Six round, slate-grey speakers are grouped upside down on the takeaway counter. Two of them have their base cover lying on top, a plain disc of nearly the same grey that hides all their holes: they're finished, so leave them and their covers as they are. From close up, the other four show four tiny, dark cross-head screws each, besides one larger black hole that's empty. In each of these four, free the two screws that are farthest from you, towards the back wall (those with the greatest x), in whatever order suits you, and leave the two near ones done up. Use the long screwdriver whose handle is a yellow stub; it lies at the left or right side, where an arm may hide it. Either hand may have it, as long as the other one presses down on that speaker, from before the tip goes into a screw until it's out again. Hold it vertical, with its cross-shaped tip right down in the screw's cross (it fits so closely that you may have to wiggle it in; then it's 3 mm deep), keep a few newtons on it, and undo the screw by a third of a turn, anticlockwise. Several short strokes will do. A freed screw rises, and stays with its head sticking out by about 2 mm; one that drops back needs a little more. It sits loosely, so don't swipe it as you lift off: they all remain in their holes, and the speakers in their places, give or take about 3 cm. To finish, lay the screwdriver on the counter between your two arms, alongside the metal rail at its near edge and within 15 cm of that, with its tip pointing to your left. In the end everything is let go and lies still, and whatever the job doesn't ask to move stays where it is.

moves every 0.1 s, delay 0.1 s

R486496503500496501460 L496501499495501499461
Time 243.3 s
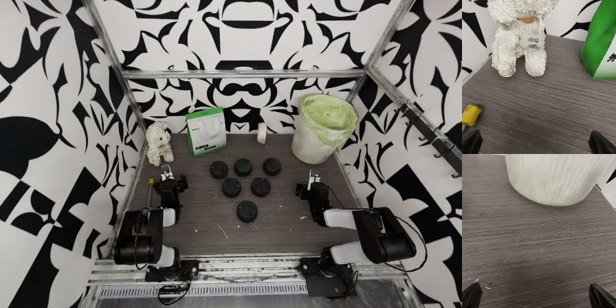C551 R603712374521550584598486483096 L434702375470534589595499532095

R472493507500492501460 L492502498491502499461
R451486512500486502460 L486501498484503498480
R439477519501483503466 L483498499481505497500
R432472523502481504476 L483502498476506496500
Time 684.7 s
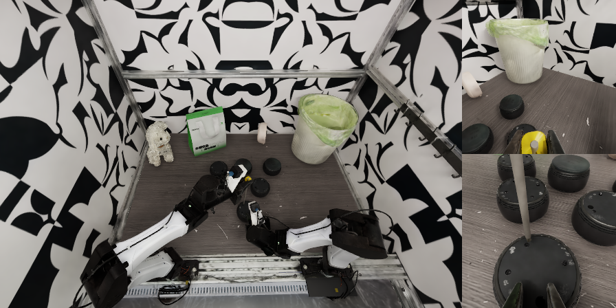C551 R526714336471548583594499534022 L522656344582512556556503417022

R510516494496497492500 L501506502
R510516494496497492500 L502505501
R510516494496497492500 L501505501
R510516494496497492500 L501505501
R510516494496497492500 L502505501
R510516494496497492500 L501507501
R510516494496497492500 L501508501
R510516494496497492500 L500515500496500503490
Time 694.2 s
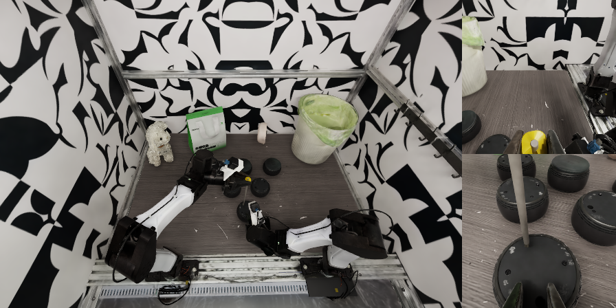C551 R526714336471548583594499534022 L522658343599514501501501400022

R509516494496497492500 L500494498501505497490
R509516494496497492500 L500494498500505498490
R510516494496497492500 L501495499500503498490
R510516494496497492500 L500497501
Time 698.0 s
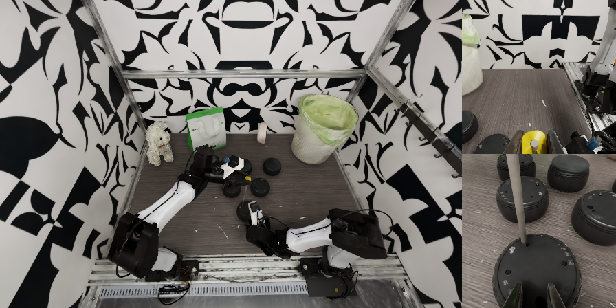C551 R526714336471548583594499534022 L522658345599516497497498400022

R510516494496497492500 L485507500499499493490
R510516494496497492500 L483512487504498494490
R510516494496497492500 L498516476506498502490
R510516494496497492500 L510521475504498510490
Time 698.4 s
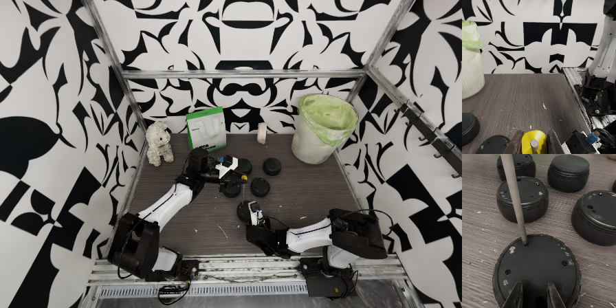C551 R526714336471548583594499534022 L518658342600509498498503400022

R510516494496497492500 L520518489497499514490
R510516495496497492500 L524514500491500515490
R510516494496497492500 L514508517487500508490
R510516494496497492500 L503499526485500500490
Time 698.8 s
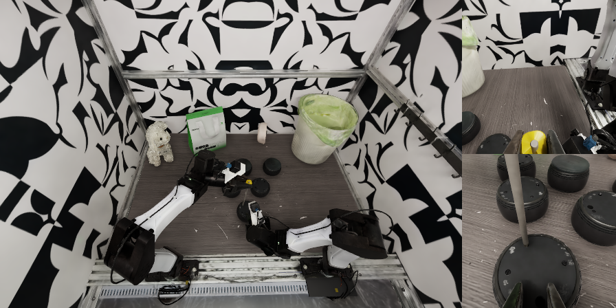C551 R526714336471548583594499534022 L524659342598520498498503400022

R510516494496497492500 L488499517490501492490
R510516494496497492500 L478499509495500487490
R510516494496497492500 L483506490503500490490
R510516494496497492500 L491512476508499496490
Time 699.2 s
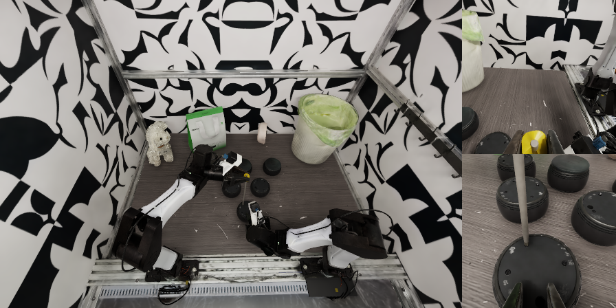C551 R526714336471548583594499534022 L519659346599511498498496400022

R510516494496497492500 L507515471507499505490
R510516494496497492500 L517519474503499513490
R510516494496497492500 L523514489496500514490
R510516494496497492500 L523509503489501513490
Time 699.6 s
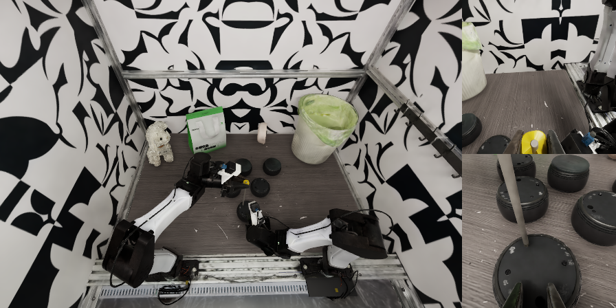C551 R526714336471548583594499534022 L522659340599516500499507400022

R510516494496497492500 L510506515486501506490
R510516494496497492500 L499503517487501499490
R510516495496497492500 L492501514489501495490
R510516495496497492500 L493501510491501495490
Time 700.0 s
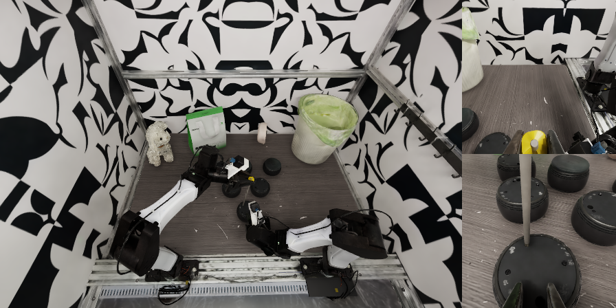C551 R526714336471548583594499534022 L524659345598519498499498400022

R510516494496497492500 L493502501496501495490
R509516494496497492500 L493503494501501495490
R509516494496497492500 L492503491503501495490
R510516494496497492500 L492504489504501496490
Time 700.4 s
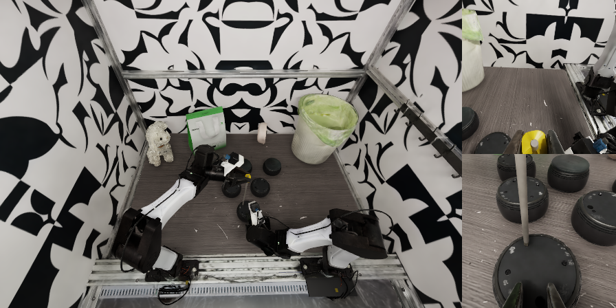C551 R526714336471548583594499534022 L522659346599515498499497400022

R510516494496497492500 L495504493502500497490
R510516494496497492500 L499503493502501499490
R510516494496497492500 L502502494
R510516494496497492500 L505501492502501501490
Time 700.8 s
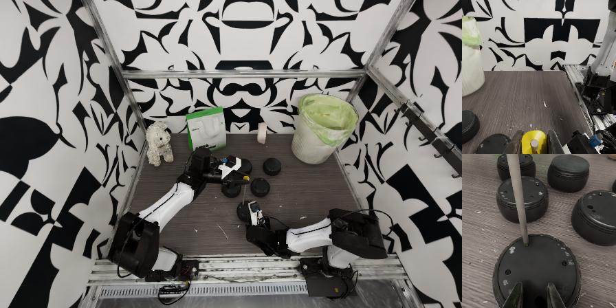C551 R526714336471548583594499534022 L521659344599513498498499400022

R510516494496497492500 L505500492
R510516494496497492500 L504500493
R510516494496497492500 L503500495
R510516494496497492500 L503500496
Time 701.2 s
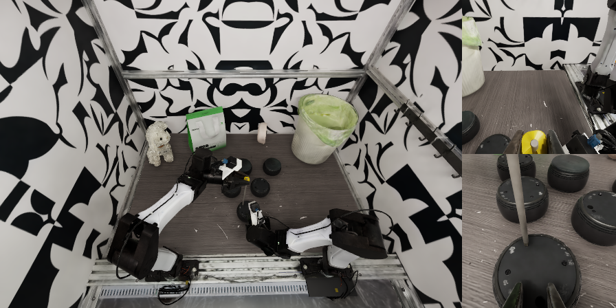C551 R526714336471548583594499534022 L521659344599514498498501400022

R510516494496497492500 L503500496
R510516494496497492500 L503500496
R510516494496497492500 L502500496
R510516494496497492500 L501500497
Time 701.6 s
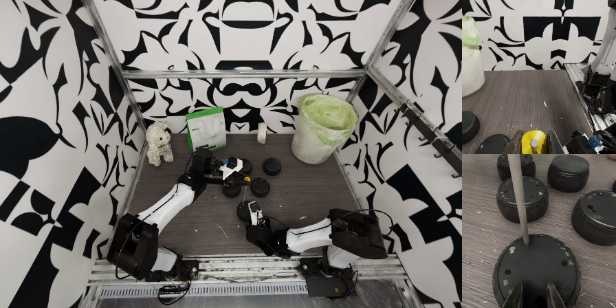C551 R526714336471548583594499534022 L522659343599514499499501400022

R510516494496497492500 L500500498
R510516495496497492500 L500500498
R510516494496497492500 L500500498
R510516494496497492500 L500500498
R510516494496497492500 L500500498
R510516494496497492500 L500500498
R510516494496497492500
R510516494496497492500
R510516494496497492500
R510516494496497492500 L499503505501498501490
R510516494496497492500 L497506511501495502490
R510516494496497492500 L498510513499488503490
R510516494496497492500 L498513514498480504490
